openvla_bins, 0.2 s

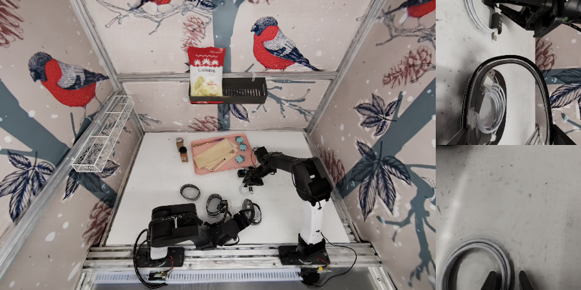R 150 211 961, -57 61 54, -20 -75 64, 18. L 136 321 813, 71 -26 65, 39 -63 -67, 71. Camera 887, -1 -65 -76

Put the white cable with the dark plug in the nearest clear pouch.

128 128 128 128 128 128 26 128 128 128 128 128 128 183
